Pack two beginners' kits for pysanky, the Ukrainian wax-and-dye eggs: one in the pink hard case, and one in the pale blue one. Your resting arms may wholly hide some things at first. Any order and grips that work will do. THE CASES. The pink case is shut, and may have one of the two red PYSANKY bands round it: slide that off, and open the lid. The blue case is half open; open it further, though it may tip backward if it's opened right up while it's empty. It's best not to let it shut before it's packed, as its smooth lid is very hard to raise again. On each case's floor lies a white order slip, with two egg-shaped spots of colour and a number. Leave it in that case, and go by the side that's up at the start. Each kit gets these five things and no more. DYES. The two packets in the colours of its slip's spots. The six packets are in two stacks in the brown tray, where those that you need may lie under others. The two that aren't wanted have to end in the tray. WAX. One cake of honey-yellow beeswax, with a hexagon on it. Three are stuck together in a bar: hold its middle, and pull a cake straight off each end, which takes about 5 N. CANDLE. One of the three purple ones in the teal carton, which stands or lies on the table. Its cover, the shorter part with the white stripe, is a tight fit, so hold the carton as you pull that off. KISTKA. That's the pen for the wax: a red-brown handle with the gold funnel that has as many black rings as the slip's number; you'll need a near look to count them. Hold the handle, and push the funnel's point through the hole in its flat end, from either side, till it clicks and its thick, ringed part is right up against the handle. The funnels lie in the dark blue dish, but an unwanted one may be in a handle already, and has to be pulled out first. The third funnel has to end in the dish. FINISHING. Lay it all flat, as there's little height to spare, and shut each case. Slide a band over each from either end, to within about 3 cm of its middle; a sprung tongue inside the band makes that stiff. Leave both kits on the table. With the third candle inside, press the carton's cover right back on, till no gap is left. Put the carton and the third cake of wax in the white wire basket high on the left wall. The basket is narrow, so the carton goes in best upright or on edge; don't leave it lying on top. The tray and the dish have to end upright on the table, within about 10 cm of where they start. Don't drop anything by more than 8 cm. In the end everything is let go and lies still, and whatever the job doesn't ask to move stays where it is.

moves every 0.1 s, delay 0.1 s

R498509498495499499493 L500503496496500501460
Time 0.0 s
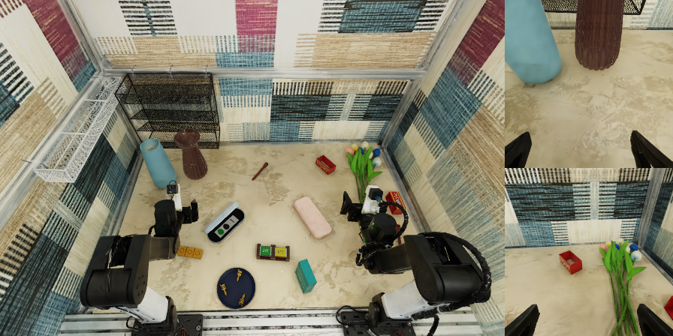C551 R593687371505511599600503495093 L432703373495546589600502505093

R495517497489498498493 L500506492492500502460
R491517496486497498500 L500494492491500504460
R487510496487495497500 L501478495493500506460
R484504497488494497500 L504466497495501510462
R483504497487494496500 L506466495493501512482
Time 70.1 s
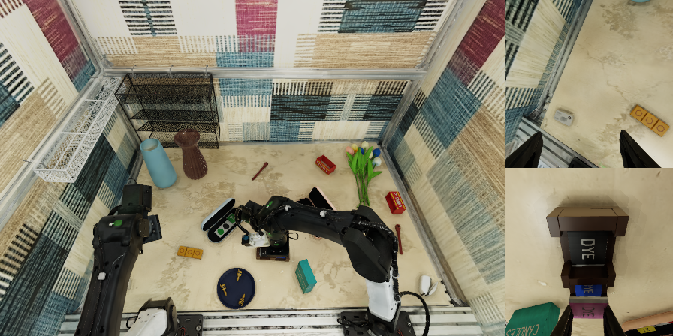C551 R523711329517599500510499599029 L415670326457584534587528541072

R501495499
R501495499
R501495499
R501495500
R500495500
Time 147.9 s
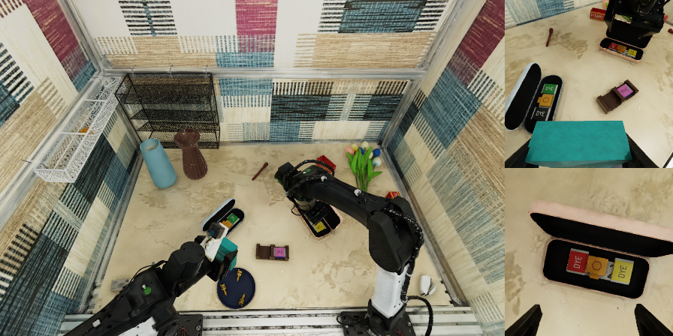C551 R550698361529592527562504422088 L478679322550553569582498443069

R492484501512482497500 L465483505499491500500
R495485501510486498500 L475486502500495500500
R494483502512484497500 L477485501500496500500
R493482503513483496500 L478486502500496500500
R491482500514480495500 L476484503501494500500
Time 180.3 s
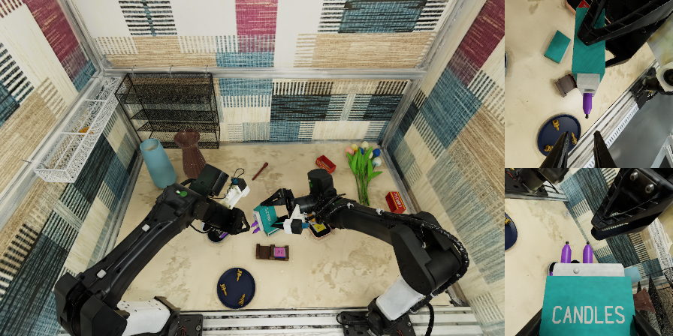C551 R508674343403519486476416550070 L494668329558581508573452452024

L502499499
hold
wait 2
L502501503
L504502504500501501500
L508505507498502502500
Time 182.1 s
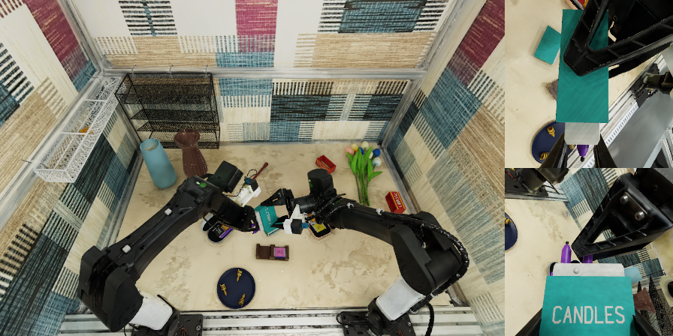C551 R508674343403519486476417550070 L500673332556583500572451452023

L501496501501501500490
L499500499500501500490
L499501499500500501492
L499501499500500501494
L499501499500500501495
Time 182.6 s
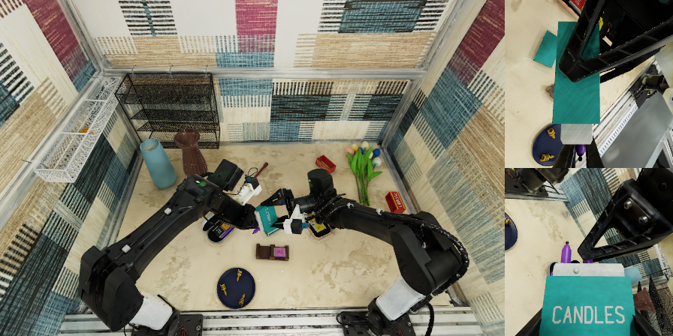C551 R508674343403519486476417550070 L500672333557582500572451450009

L499501499500500501495
L499501499500500501495
L499501499500500501505
L494500494499500501500
L490500489498500501500
L482497480
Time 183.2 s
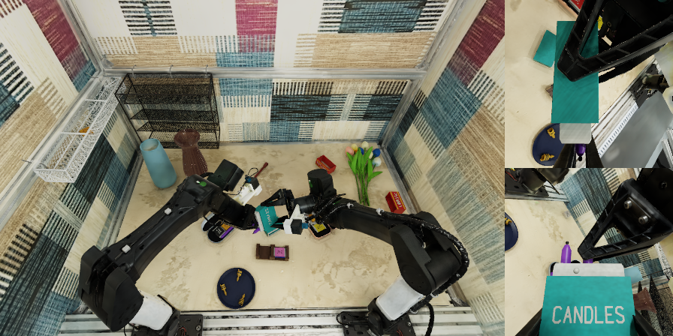C551 R508674343403519485476417550070 L500672332557582500571451450009

L474495471498500501500
L468493463
L466492461
R499499502 L469493465
L471494469
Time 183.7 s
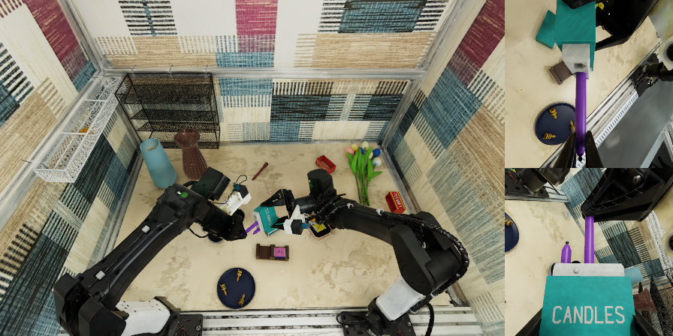C551 R508674342403519485476417550070 L491669322556583501572452449009

L478496477498499500500
L483498484499498499500
R503499503 L493502493498495501500
R507498504501502500500 L499506502497492502500
R516496509502505500500 L509511510496488504500
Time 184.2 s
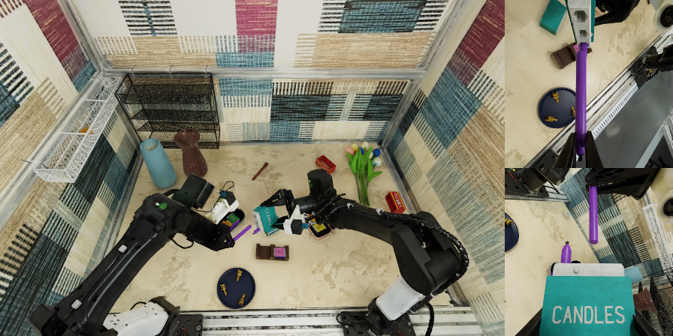C551 R508674343403519485476417550070 L484666316555583502573453450009

R525494512502507500500 L517515516496484507500
R534491515503510500500 L525518521497482508500
R538486515504511500500 L528518525498479508500
R534483511505509501500 L526513527500479507500
R534484511504509501500 L525509528502479505500
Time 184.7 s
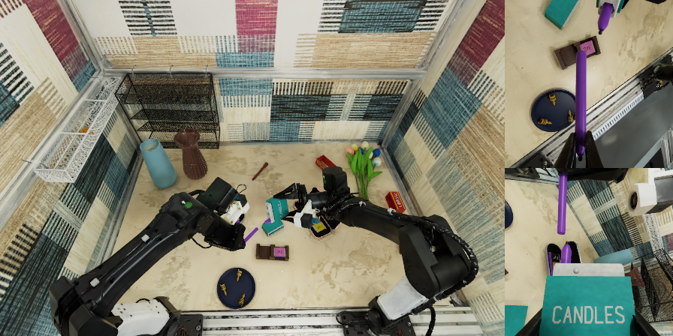C551 R519673350402520499482416551070 L492673318545589501583459462009

R535486511504510500500 L526508528503479505500
R538486512503510500500 L527509527503479505500
R528487507503507501500 L520507523503483503500
R527487507503507501500 L519507523503482503500
R529486508503507501500 L521507523504482503500
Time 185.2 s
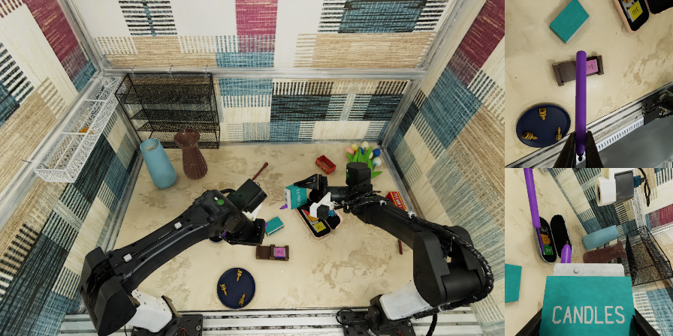C551 R533670359403520516490413549070 L502678324536593508591467477009

R535483511504509501500 L527509524504481504500
R528484507504507501500 L521508520504484503500
R526482507505506501500 L519509521504483502500
R527481508505506501500 L520509522505482502500
R533478512506508501500 L526510524506481502500
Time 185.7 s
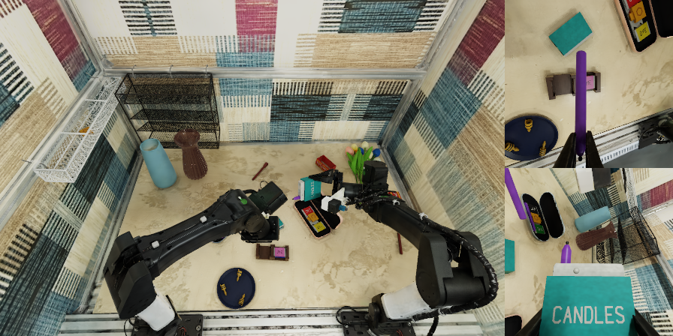C551 R546668365406520529496413548070 L511682328528595514596473490009

R527478510506507501500 L521509521506484502500
R525476510507506501500 L521510521506482502500
R527475512507507501500 L523510524507480502500
R530473514508508501500 L527511525508480501500
R533473516508509501500 L529516526509479501500
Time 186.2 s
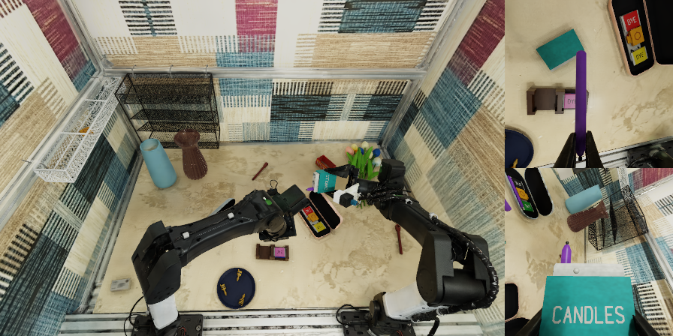C551 R559666371412519542503411546070 L522687333521595523597477504009

R531475515507509501500 L529517527510477501500
R525478512506507501500 L526513525510479500500
R523480512505506501500 L527513526511479499500
R521482513505506500500 L527514526512479498500
R518485512504505500500 L524512525511481498500
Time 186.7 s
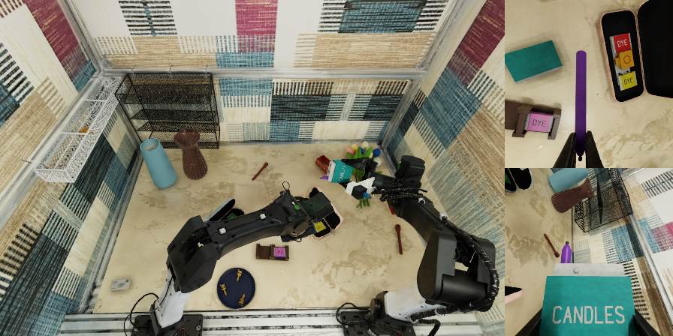C551 R571661376418516554508409540070 L535694339515593534595478520009

R517487510503505500500 L525515524511481497500
R516489510502505501500 L527515524512481497500
R513489508502504501500 L521511522511484497500
R510490507502503500500 L521513520510486496500
R507490506502502500500 L517514519509487496500
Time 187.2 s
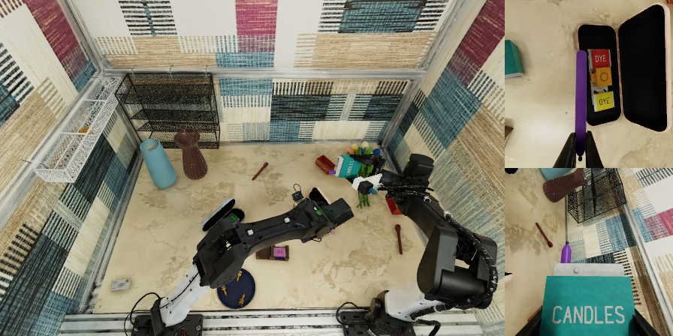C551 R577659379421515559511408538070 L547700345511588546590471533009

R505490505 L514510519508489496500
R504492504 L510515517507491498500
R503492503 L505517514506492499500
R503492503 L505518514505493499500
R503492503 L503514512504494500500
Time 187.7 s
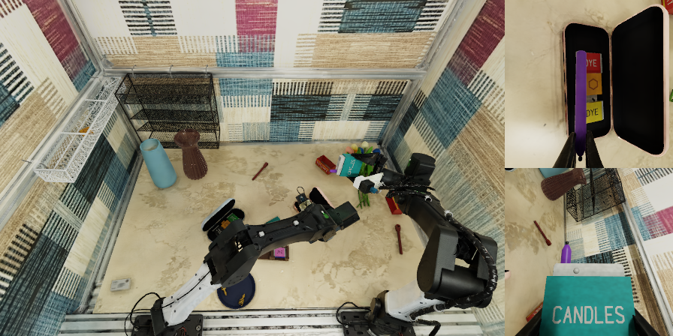C551 R578659380421515560511408537070 L553705349511585551586467538009

R503493502 L501512511504495500500
R501496501 L499510511504496500500
L497511511504496500500
L496514510503496501500
L494517510502496502500
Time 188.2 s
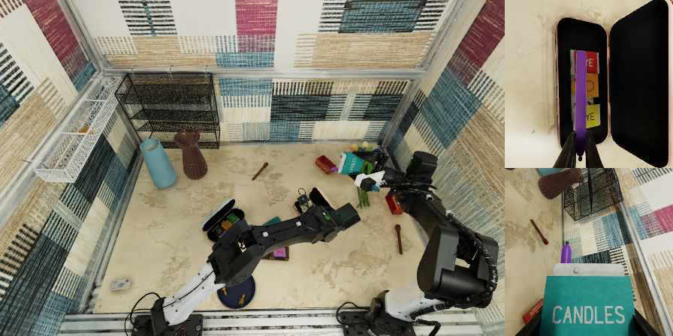C551 R578657381422514561512408536070 L555707350512584552585464538009

L492519509502496503500
L492520509502496504500
L492518508502496504500
L492515508502496503500
L492512508502496503500
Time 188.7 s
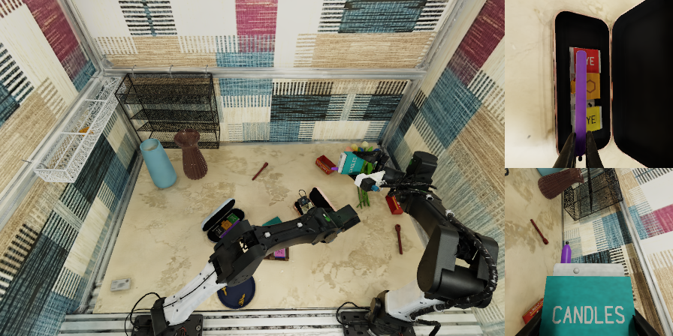C551 R578657381422514561512408536070 L556710351512585552586465538009

L492509508502496502500
L492508508502496502500
L492508508502496502500
L492509507502496502500
L493508505501497502500
L495506503
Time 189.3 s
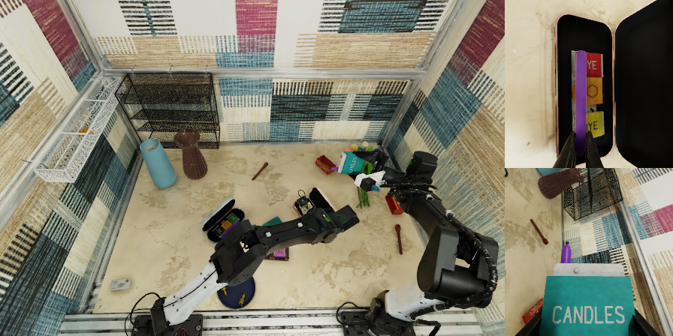C551 R578657381422514561512408536070 L555711352510584553585465539009

L498502501
hold
hold
hold
hold
L501498499
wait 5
L501499500500500500514
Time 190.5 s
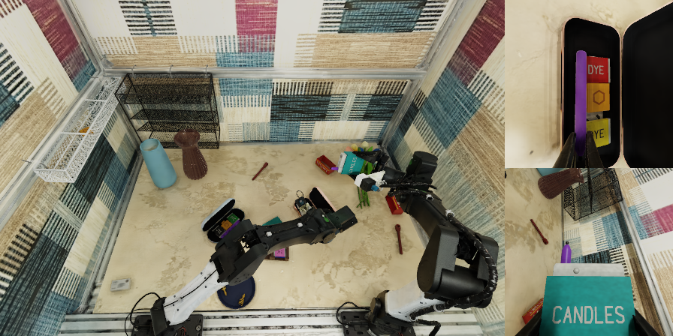C551 R578657381422514561512408536070 L554713353508584554585466540009

L501499500500500500509
L500499499500500500505
L499499499
R502500504 L497496497499500501500
R503499508 L494493495
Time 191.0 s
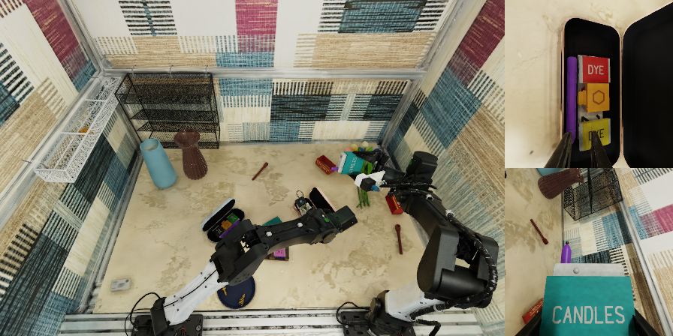C551 R578657381422514561512407536070 L554713353508584554585466540019

R505500518501500500500 L494483488497501501500
R508505527 L495472483495503499500
R510511532 L487464484490504497540
R510512533497500501500 L481457485485505493540
R508510528 L471465490480505492540
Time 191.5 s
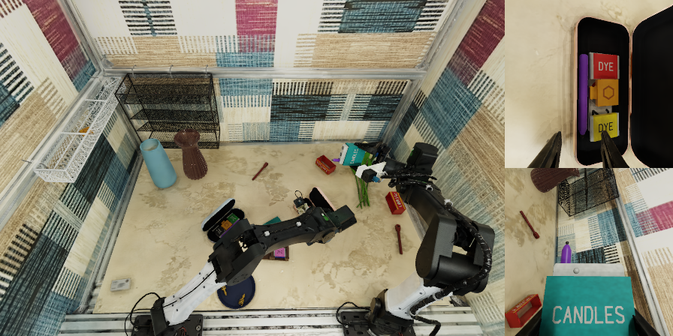C551 R581655389422513561510406533070 L551710349507587549586470541047

R507509524498500500500 L464479496476505493530
R505510516 L460493499474505495521
R504512512497500501500 L461500496473507495506
R502514507496500501500 L464500491472508495500
R502514505496500501500 L467494489473509493500
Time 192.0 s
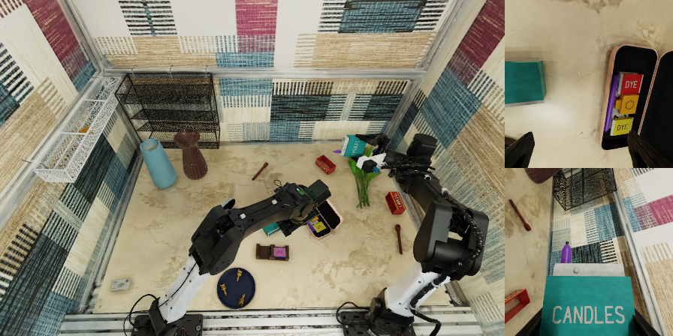C551 R583654396422512562510405531070 L536706352512597523584478550087

R501513503496500501500 L469489491474508492500
R501512503496500501500 L472487492477507491500
R501512503496500501500 L481485491482506492500
R501512503496500501500 L487487492485506493500
R501512502497500501500 L491488493487505493500
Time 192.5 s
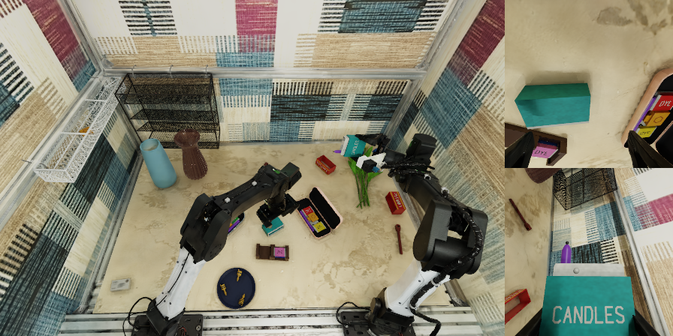C551 R584654397422512561510406532070 L522706355517598497584487554087

R500508501 L492492494488505494500
R500504500 L492498493489504496500
R500502499 L491502494490503497500
R500502499 L493503495491503498500
R499502499 L494502496492503497500
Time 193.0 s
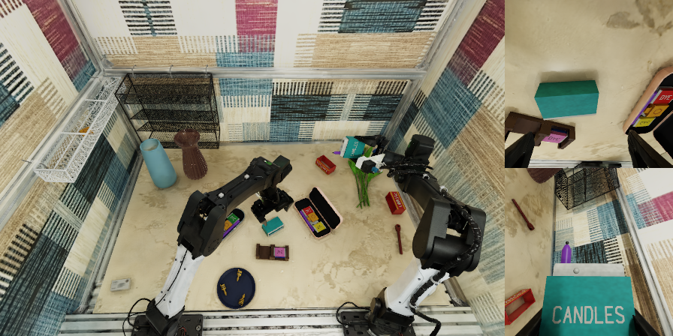C551 R584656398422513561511406533070 L518704355521597488584488553087

R499502499 L495501497492502497500
R500502499 L495501497493502497500
R500502499 L496501498493501497500
R500502499 L498501496494502498500
L500500495495502498500
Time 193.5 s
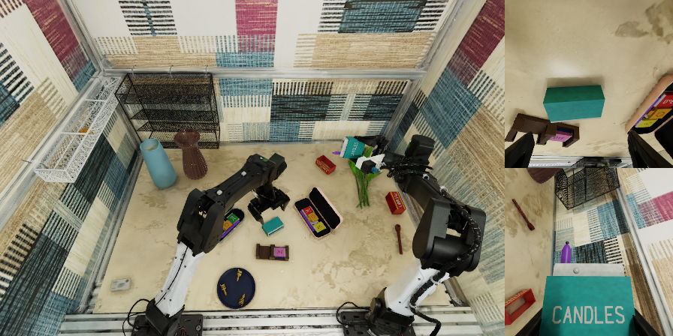C551 R584657397422513561511406534070 L516704357522596483584490553087

L501500494496502498500
L502500494496502498500
L502500494496501498500
L502500494496501498500
L501500495496501498500
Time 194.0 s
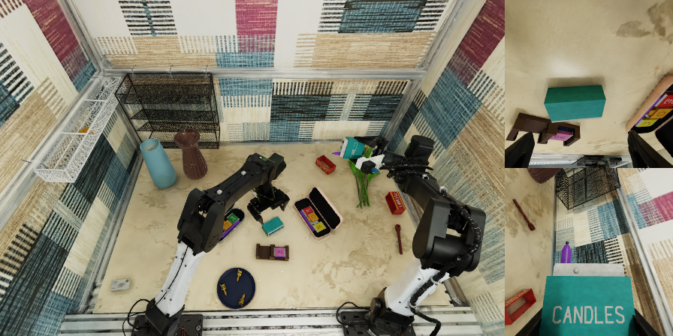C551 R584657397422513561511406534070 L516704356523596482584490553087

L501500497
hold
hold
hold
hold
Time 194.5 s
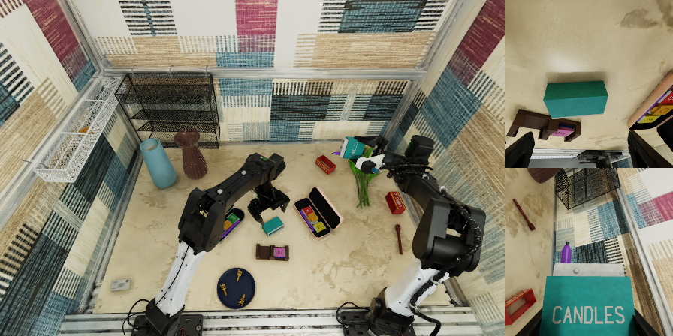C551 R584657397422513561511406533070 L516704355524595478585490552087

hold
L499503501
L499506500500500501500
L500514499498500503500
L500521498497500504500
L501526497496501504500
L501523496496501504500
L502518497498501503500
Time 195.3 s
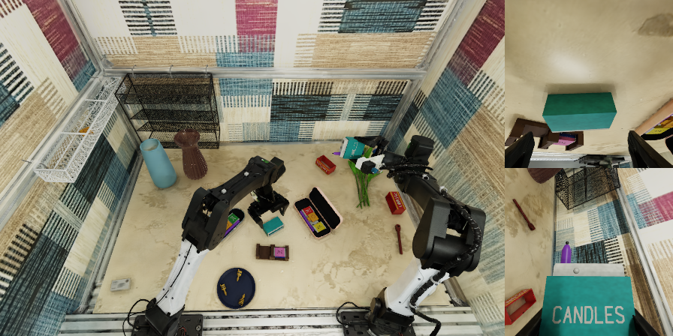C551 R584657397422513561511406533070 L516710355521594474585495553087

L503511498
L503509499500501501500
L503509499500501501500
L503511499499501502500
L504511499
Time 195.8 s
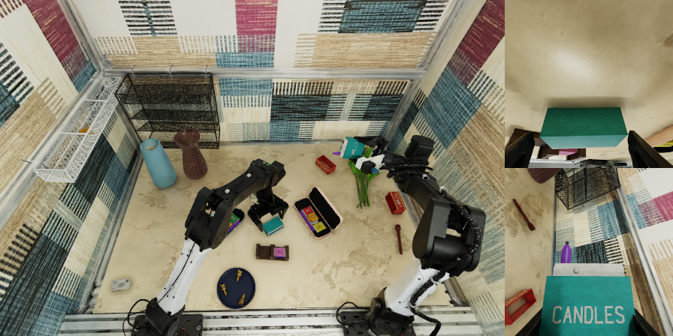C551 R584657397422513561511406533070 L515714354519594471585499553087

L504509499
L503508497500501501500
L503506498
L503505498
L503505497
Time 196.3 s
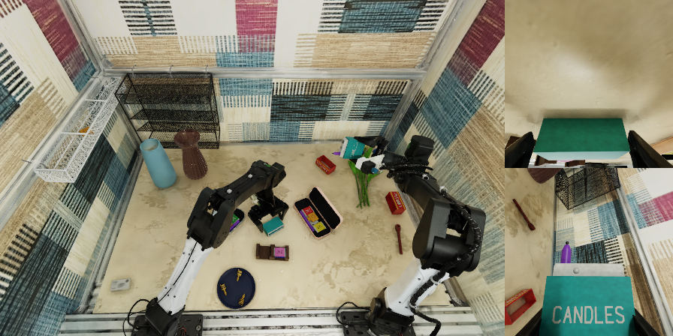C551 R584657397422513561511406533070 L516716354518594470585500553087

L503504498
L503504498
L504504498
L503504498
L502503498
L500502499
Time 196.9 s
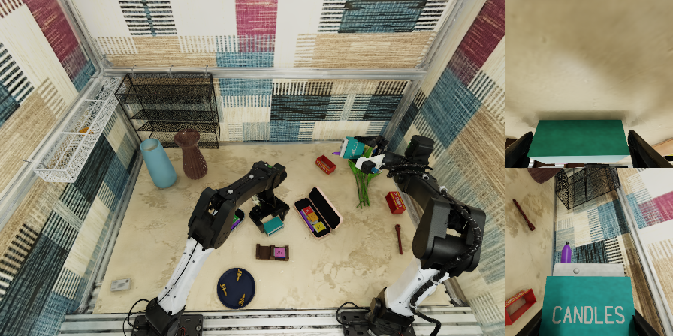C551 R584657397422513561511406534070 L517717354518594470585500552087

L498502500
L498502500
L498501499
L498501499
hold
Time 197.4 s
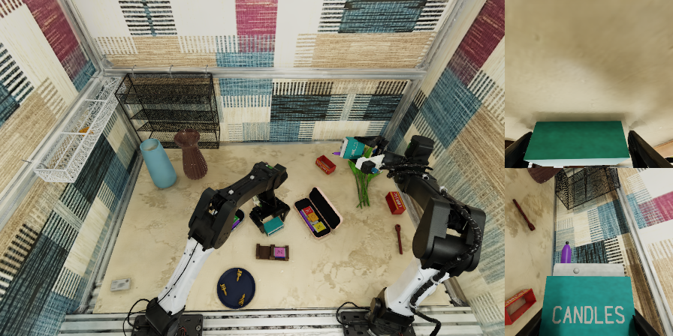C551 R584657397422513561511406534070 L517718354518594471586500552087

hold
hold
L500498501
hold
hold
L500498501
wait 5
L501498500500500500494
L501498500500500500494
L500498501500500500488
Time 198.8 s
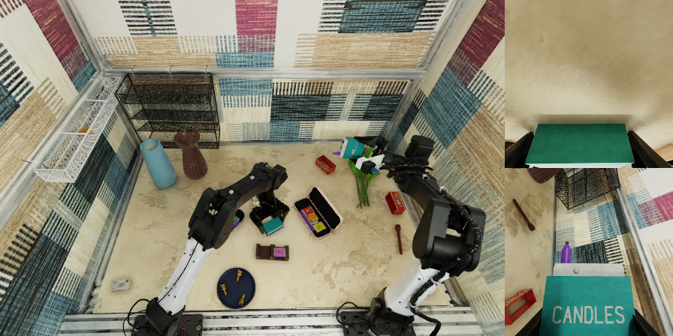C551 R584657397422513561511406534070 L516718353517594470586501552084

L500499500500500500488
L500500500499500500488
L500500499499500501488
L499500499499500501488
L499502498499500501494
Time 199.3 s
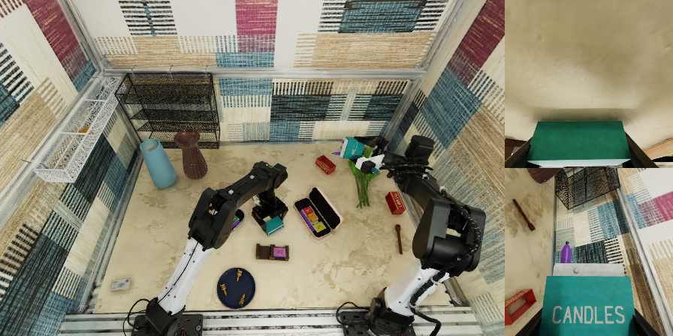C551 R584657397422513561511406534070 L517717354518594471586500552069

L498504498499500501494
R499501500498503501500 L499504499499500501494
R498502501497505501500 L499504499499500501504
R492505497494509502500 L498499497
R486503492493512503500 L497492497499499501500
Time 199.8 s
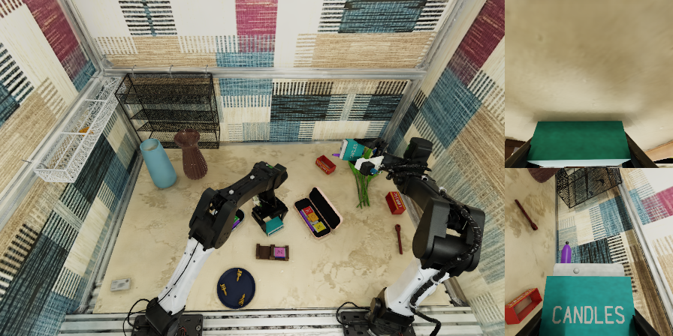C551 R584660397424515563513408538070 L517717354517594470586501552069

R476502485492513504500 L499482503502498500500
R472502483491515505500 L501472509505496499500
R479500488493513504500 L504470512507496498500
R481502489493514504500 L503466516511493496500
R481504488492516504500 L500462518514491495500
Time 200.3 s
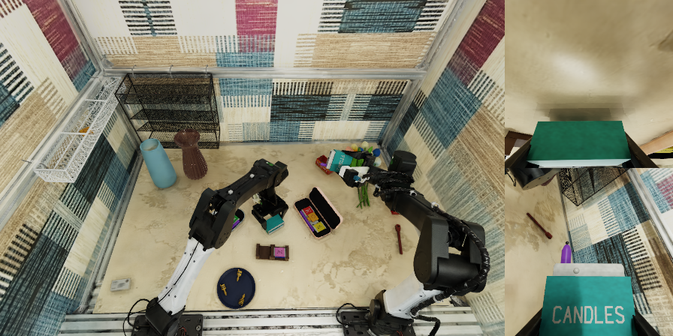C551 R573666389431521569523416550070 L517715355517595472584501554069

R480506486492515504500 L499459519515490494500
R477504485492515505500 L500453525519489492500
R479504486492516505500 L500452529521488492500
R482504488493515505500 L499459527519488493500
R480505487492514505500 L500458529520488493500
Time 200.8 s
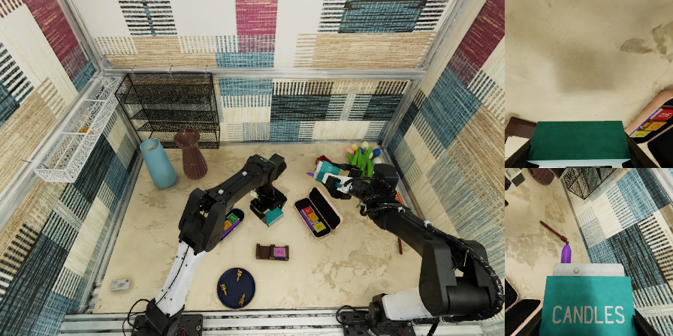C551 R561672381439530574534426558070 L516705359522597487578491561069

R480506487492515505500 L499458530520487492500
R482505488493513504500 L499460527519488492500
R482506486492513505500 L498455530521487492500
R481506486492514505500 L498450533523486491500
R486504489494511504500 L499456528520489492500
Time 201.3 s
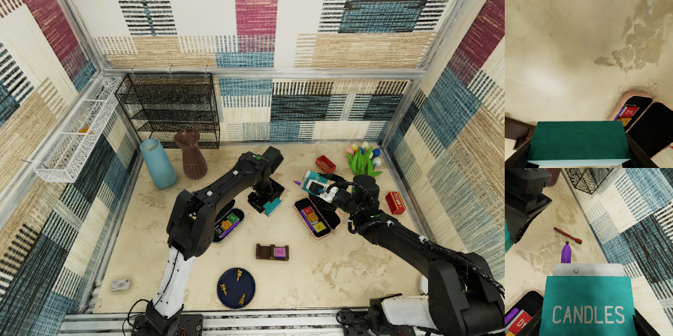C551 R550677373446537576544435562070 L515697365526596505569478569069

R486503490495510504500 L498453529521488491500
R488502491495511504500 L497451530523486491500
R485501489496509503500 L496448531524485491500
R484500489497507503500 L496444533526484490500
R494496496499506502500 L498451527521488491500
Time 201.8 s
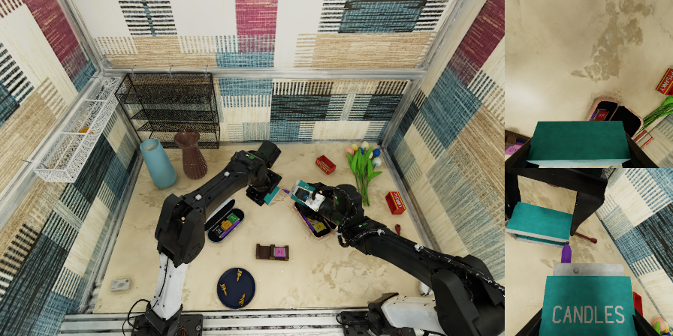C551 R541681367450543576550443565070 L513688372528592526558462572069

R498495499500505502500 L502457521519490492500
R499494500501504502500 L506461515517491492500
R497492500502503502500 L512467508515493493500
R497491500503502502500 L516469503513496493500
R499491502503502501500 L517470502512498493500
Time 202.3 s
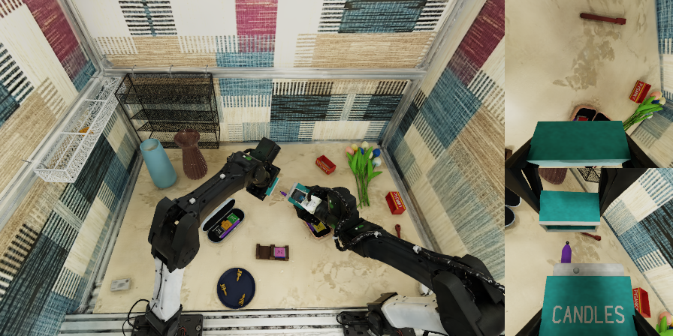C551 R540682365453545576553446565070 L513682376527587540549452572069

R500491502503501501500 L514472502510498494500
R499491502503501501500 L511473503510498494500
R499491502503501501500 L511473502509498494500
R499491502503500501500 L512474501509499494500
R499491502503500501500 L510474502509499494500
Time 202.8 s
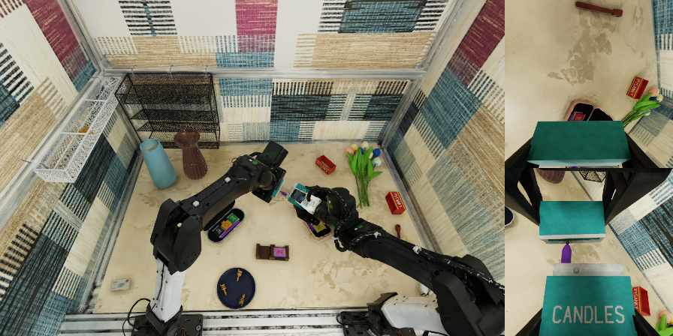C551 R540682365454545577554446564070 L517682374527586542548450572069

R499493502 L510475502508500494500
R498493502 L512476501508501494500
R498493502 L511476500507501494500
R498493501 L511476501507501494500
R498493501 L509477502507501494500
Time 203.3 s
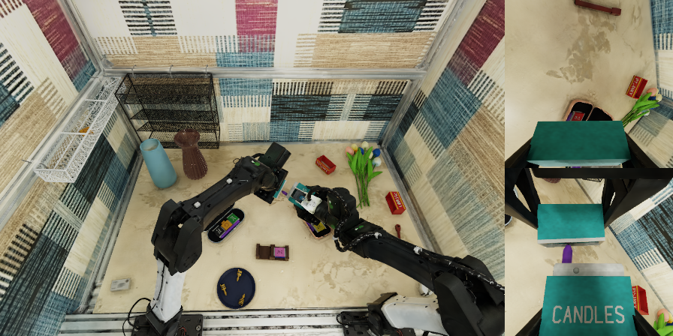C551 R540682365455545577554445564070 L518682374526586544548449571069

R498494501 L509477502507501494500
R497494501 L509477502507501494500
R498494501 L509477502507501494500
R498495501 L507478503507500494500
R498498500 L505483503505500495500
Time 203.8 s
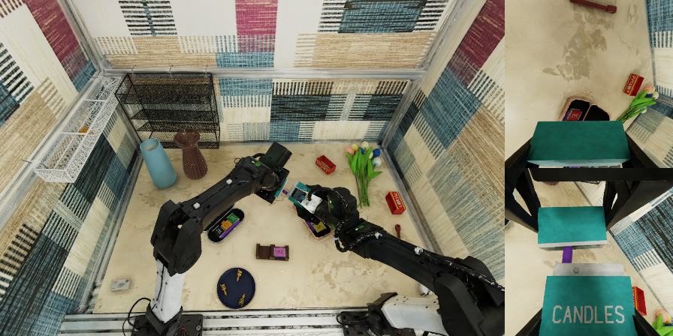C551 R540680365454543578555445563070 L520679374528584546548446570069

R499502500 L502490502503500497500
R500505500 L499498502
R501505500 L498501501
R501505500 L498501500
R501505500
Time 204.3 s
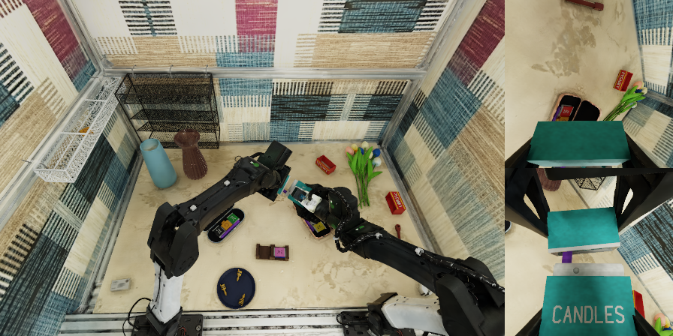C551 R539679366453541578555444562070 L521676374532581549546442567069

R501505500
R501506500
R501505500
R501506500
R501505500
R501504500
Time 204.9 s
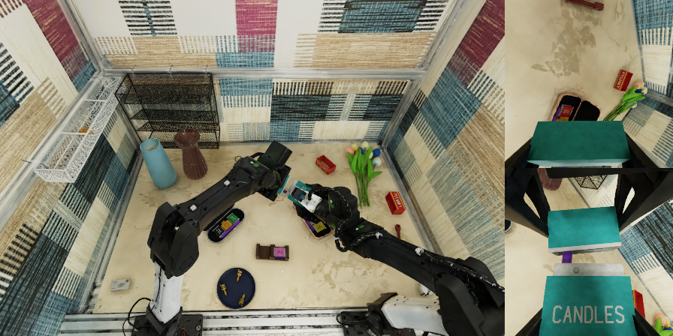C551 R539679366453542578554444563070 L521676374532581549546442567069

R501502500
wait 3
L500499498
L502498496
L503498494500501500500
L504498492
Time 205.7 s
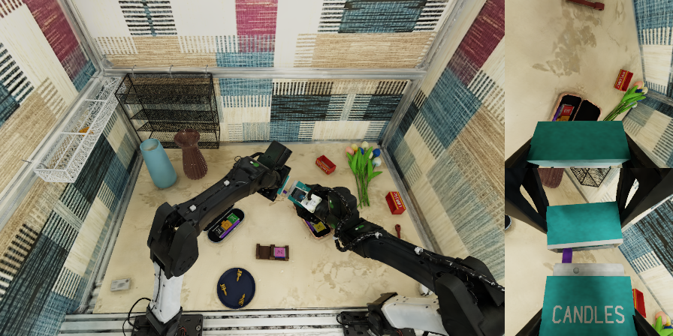C551 R540680366454542578554444563070 L521676374532582549546442568069

L506500491500502501500
L508503492500503501500
L508505492499503501500
L510506491499503501500
L511506491499503501500
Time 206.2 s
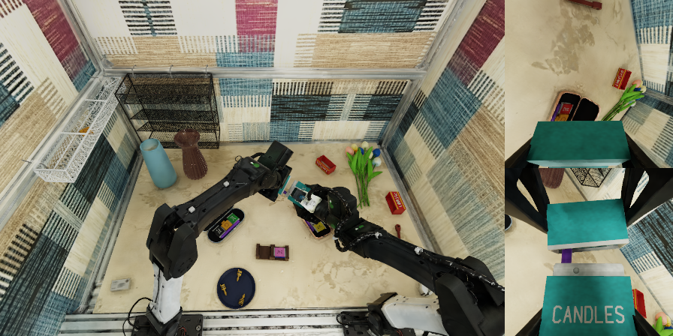C551 R539680365453542578554444563070 L522675373532581549546441567069

L511506491499504501500
L511506491498504500500
L511506491498504500500
L512507492498504500500
L512507493498504500500
L513507495498504499500
L514508497498504499500
L517509497497505499500
L520510497496507499500
L521512497494511497500
